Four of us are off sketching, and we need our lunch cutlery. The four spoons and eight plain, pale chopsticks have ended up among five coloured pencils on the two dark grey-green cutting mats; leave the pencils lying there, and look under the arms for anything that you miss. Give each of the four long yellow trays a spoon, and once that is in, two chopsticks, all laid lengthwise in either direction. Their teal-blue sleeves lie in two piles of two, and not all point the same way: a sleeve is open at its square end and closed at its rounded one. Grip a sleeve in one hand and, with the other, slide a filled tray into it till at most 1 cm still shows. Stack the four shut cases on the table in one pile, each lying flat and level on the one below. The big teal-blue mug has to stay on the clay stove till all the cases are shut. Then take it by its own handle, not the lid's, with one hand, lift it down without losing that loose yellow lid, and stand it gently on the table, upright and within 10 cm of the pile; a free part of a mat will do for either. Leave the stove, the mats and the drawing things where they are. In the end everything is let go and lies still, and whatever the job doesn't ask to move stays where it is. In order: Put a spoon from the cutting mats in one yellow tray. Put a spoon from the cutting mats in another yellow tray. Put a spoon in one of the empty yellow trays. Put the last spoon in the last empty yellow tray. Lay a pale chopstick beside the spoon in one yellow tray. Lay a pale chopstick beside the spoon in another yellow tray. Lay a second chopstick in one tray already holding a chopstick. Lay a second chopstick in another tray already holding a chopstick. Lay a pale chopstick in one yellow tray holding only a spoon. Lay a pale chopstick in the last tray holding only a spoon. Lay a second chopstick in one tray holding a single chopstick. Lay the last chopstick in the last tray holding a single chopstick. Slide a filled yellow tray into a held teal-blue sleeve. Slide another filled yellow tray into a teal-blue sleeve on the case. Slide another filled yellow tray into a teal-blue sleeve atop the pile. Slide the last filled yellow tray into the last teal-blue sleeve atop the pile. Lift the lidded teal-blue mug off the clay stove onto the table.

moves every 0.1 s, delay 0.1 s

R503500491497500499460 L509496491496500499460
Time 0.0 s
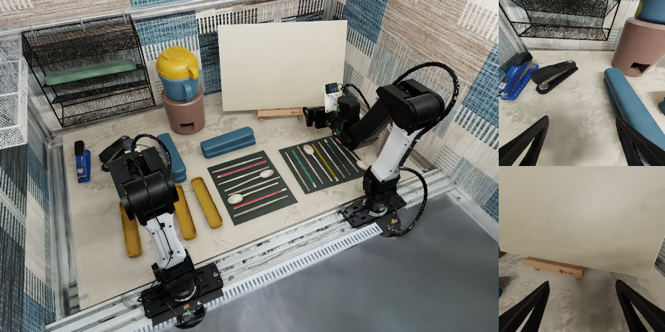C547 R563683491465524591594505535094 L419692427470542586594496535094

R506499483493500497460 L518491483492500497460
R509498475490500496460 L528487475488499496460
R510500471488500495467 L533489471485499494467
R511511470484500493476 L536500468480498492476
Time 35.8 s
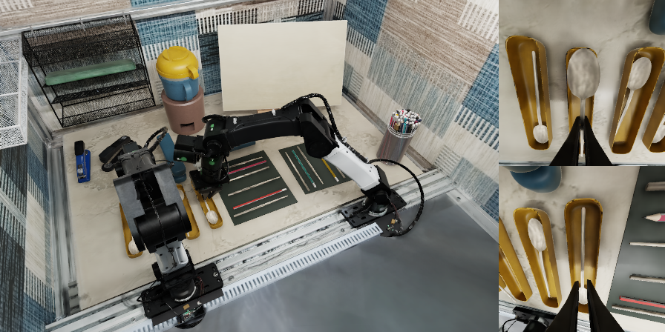C547 R475699403483599497589516544016 L437701388495599513591499542005

R530475522502502504506
R530484525503502503500
R530488525503502503500
R534489524503501503500
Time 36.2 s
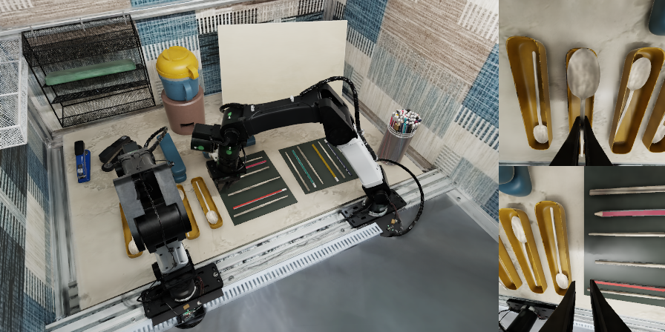C547 R487696409485599499590514542022 L437701388495599513591499542005

R535486526503501504500
R535485527503501504500
R535486527503501504500
R526488522503501504500
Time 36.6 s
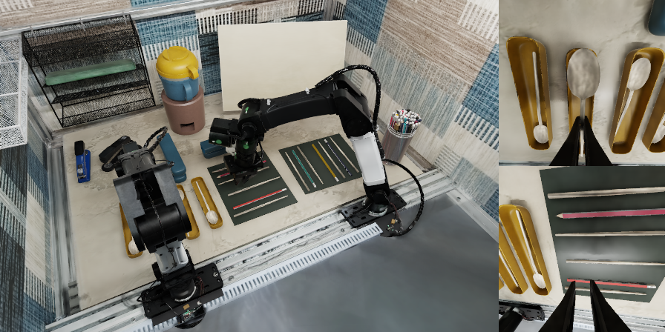C547 R500695416487599501591511540022 L437701388495599513591499542005

R528490521503501503500
R532492521503500503500
R539493523503500502500
R531491521503501502500
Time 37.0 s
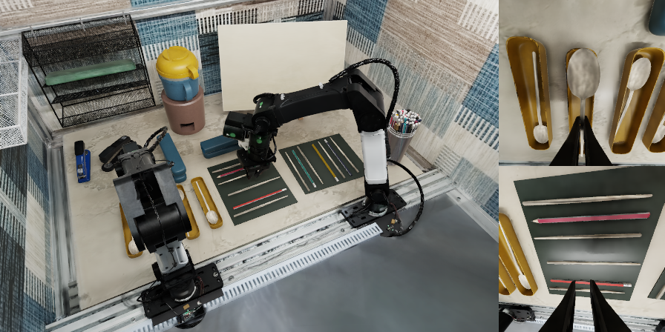C547 R510696421489599502592509539022 L437701388495599513591499542005

R529490521504501502500
R533493521504500502500
R542496522503500500500
R534494519503500501500
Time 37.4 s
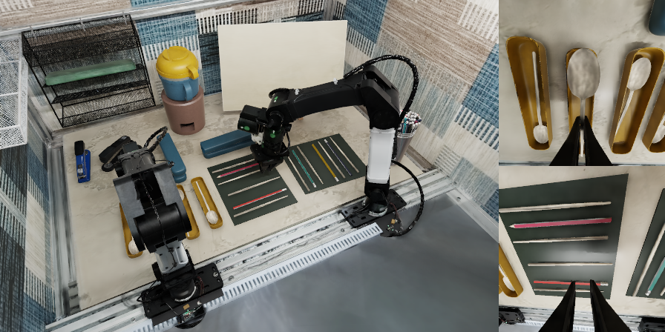C547 R520695427491599504592507538022 L437701388495599513591499542005

R532496520503500501500
R535500519503500501500
R540503519503500500500
R531500517503500501500
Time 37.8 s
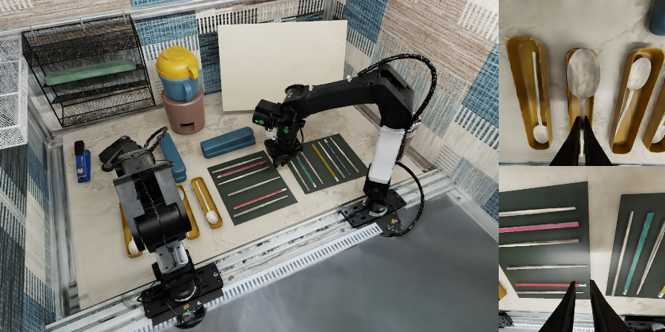C547 R531696432493600505593505536022 L437701388495599513591499542005

R523502514504499502500
R519506512503499502500
R520509511503499502500
R515505510503500502500
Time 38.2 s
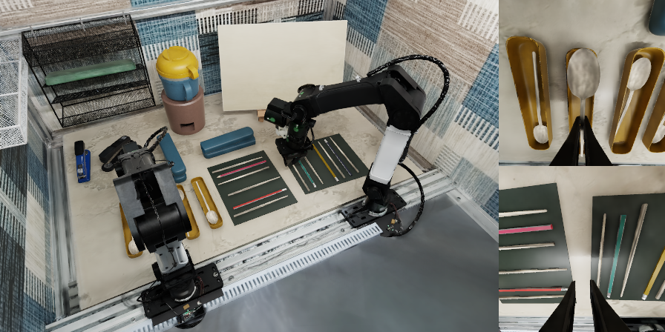C547 R538699436495600506593503536022 L437701388495599513591499542005

R509504508503499503500
R504504506503499504500
R505506505502499503500
R505506505502500503500
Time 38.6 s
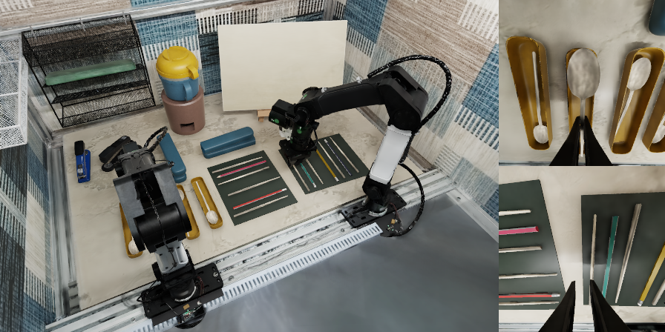C547 R540701437495600507593502536022 L437701388495599513591499542005

R504506505502500503500
R504507504502500503500
R505508504502501503500
R504505504
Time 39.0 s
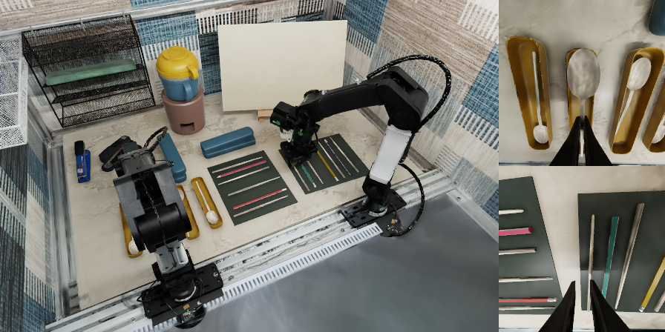C547 R541704437494600508593503537022 L437701388495599513591499542005

R503502504
R502500504
R503500503
R504500502
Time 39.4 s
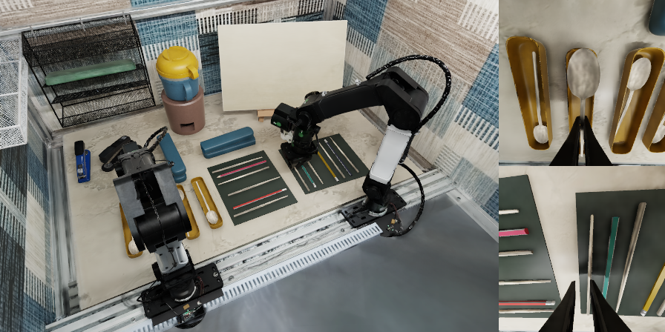C547 R541705438493599508593504536022 L437701388495599513591499542005

R503499501
R501497501
R499497501
hold
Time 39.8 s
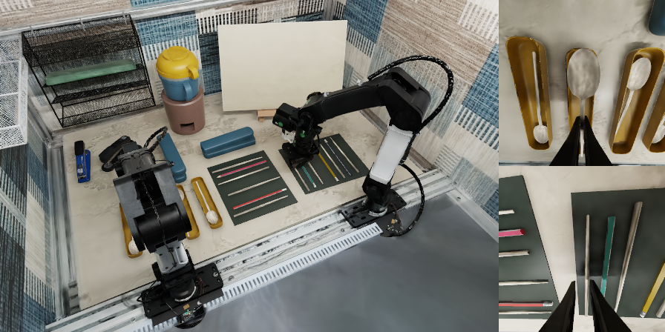C547 R542704438492599509593504536022 L437701388495599513591499542005

hold
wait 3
L499509498495502498496
L497519496491503496496
L499521494489503495496
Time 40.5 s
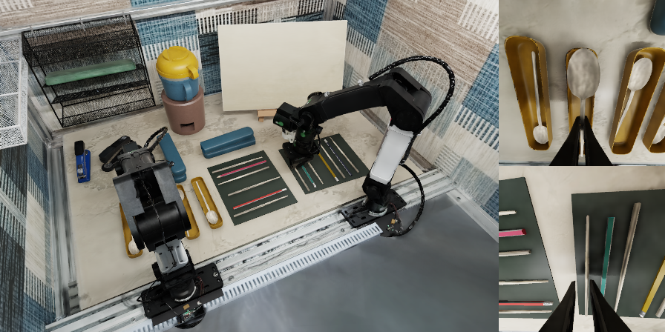C547 R542704438492599509593504536022 L436703388497600509591499542005

L501518494491503496496
L501508496496503498496
L501503498
L501501499499502500514
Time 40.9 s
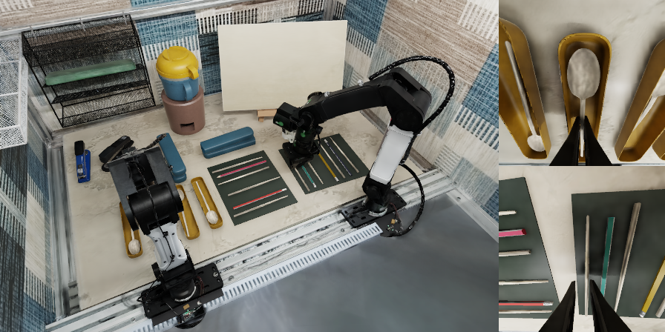C547 R542704438492599509593504536022 L436708386500600502591499540005

L501501499499501500508
L501501499499501500505
L501501498
hold
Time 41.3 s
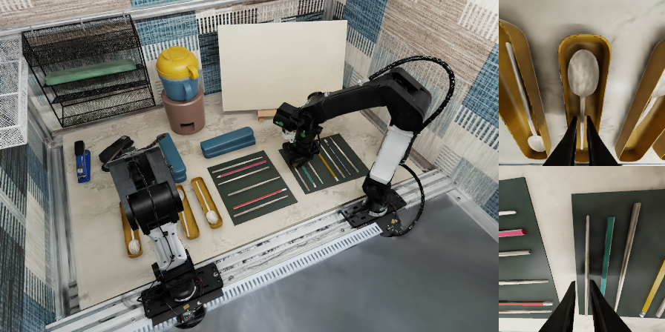C547 R542704438492599509593504536022 L436708386500600502591499540012

L501501498
hold
R502505500499499498500 L501486499504501502500
R503509499498499496500 L501471499509501504500
R503510499497499496500 L501468500510501505500
R503510499497499496500 L514469502510508505500
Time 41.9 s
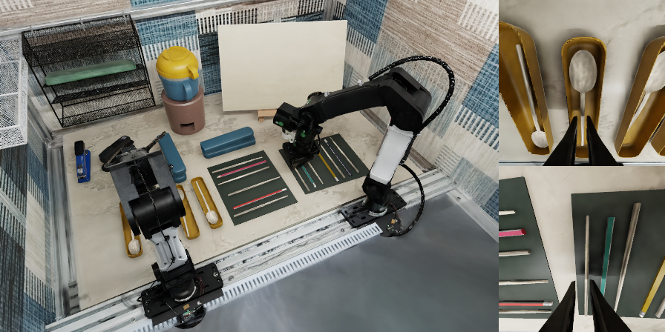C547 R542705438493599509593504536022 L436704386498600506592500539012

R502506500 L527475504507514503500
R500504500 L526483503504513502500
R499503500 L529488503502515501510
R499503500 L532492503501517501510
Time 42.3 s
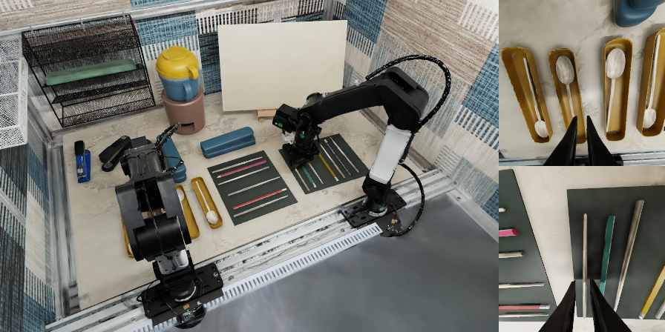C547 R543706438495600508593502536022 L443696388495599515596501526016

R499503500 L539493506501521501506
L541492507502523501500
R498499500 L540493507502522501500
R498498500 L539493508501522501500
